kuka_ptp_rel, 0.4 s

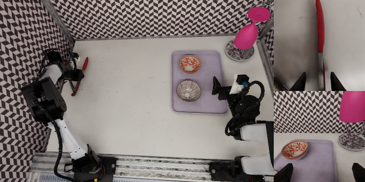R joints 1 90 13 71 -5 2, 375 -285 136, 99 10 -10, 10 -99 -4, 95. L joints 24 124 89 -33 16 32, 465 467 25, 43 -9 -90, -19 -98 1, 41. Camera -21 11 842, 43 13 -90, 5 -99 -12

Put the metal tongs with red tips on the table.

L: PTP_REL {A1 0.00, A2 0.30, A3 0.30, A4 -0.18, A5 0.09, A6 -0.23}
L: GRIP(0.0)
